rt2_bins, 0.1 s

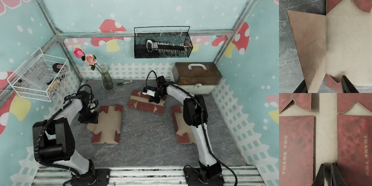R 493 -46 20, 13 51 -85, 97 -25 -1, 10. L 288 348 66, -1 0 -100, -3 -100 0, 50. Camera -52 41 797, 62 0 -78, -1 -100 0

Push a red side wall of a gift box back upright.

0 128 128 128 128 128 128 229 128 128 128 128 128 128 124
